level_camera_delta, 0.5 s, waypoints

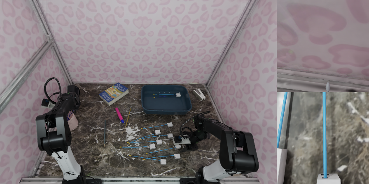R 272 861 334, -52 85 -11, -19 1 98, 47. L -482 745 477, -83 55 -3, -10 -10 99, 26. Camera 890, 2 75 66, 100 -3 0

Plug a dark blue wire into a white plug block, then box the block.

R500502504501500499499 L501511502497501498499
